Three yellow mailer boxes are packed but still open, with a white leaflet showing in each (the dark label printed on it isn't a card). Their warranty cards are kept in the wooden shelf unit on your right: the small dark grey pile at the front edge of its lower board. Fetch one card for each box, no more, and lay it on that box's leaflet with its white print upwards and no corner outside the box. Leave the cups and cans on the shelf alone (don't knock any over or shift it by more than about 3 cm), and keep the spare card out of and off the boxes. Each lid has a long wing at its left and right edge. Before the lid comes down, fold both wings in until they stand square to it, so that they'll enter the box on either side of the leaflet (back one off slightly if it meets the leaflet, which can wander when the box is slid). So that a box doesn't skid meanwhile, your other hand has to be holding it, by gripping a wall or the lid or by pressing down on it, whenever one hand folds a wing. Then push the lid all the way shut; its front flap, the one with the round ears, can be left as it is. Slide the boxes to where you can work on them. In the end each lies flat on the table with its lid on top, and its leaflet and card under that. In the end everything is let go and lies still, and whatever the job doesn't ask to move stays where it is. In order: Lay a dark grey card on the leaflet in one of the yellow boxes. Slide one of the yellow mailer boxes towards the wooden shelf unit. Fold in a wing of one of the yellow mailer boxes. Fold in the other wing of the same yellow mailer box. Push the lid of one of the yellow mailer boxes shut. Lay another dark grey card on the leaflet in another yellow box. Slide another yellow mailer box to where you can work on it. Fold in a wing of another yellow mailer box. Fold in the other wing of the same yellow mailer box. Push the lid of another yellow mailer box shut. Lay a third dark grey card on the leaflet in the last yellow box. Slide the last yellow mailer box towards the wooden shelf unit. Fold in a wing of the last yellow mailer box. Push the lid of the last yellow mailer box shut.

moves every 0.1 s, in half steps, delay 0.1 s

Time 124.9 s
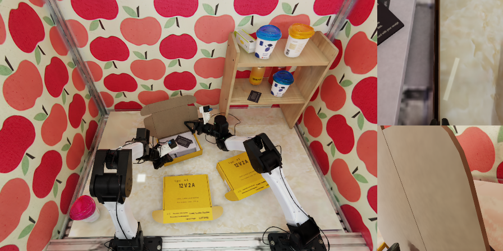C550 R496700424412504548543553573069 L478712372565573522533499406003

R509482515506506502500
R510480513506506502500
R510480513506506502500
R508480512503506503500
R508482509503504503500
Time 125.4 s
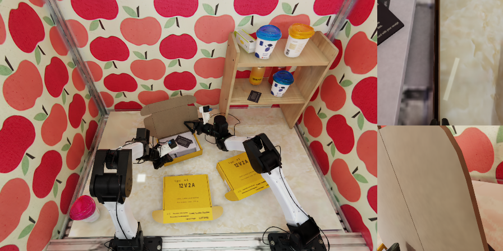C550 R496701425413504549543553573069 L478712372565573522533499406003

R506484508
R505484504
R502484501
R500488500
R500488500
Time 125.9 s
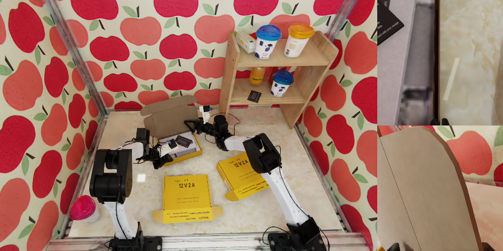C550 R496700425413503550544553573069 L478712372565573522533499406003

R500488500
R500490500
R500490500
R498490499
R498492499
R500492500
R500492500
R500492500
R498492499
R498492499
R500492500
R500492500
R500492500
R500494500
R500496500
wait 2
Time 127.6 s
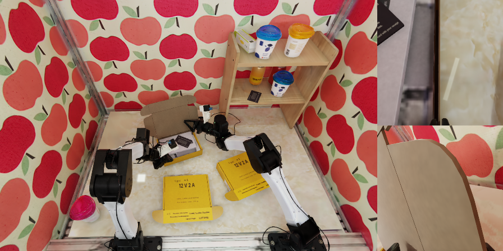C550 R496699425413503550544553573069 L478712372565573522533499406003

hold
R505496494
R510492490
R522484479
R534484471
R539488462
R537486458
R526490456
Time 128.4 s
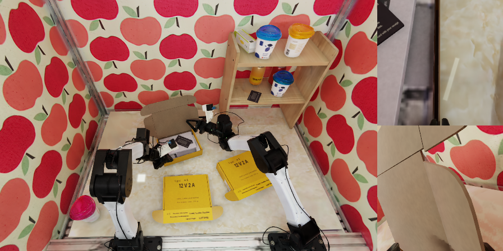C550 R500693421414502550544552573069 L478712372565573522533499406003

R513494456
R506502461
R500510466
R494516472
R489518473
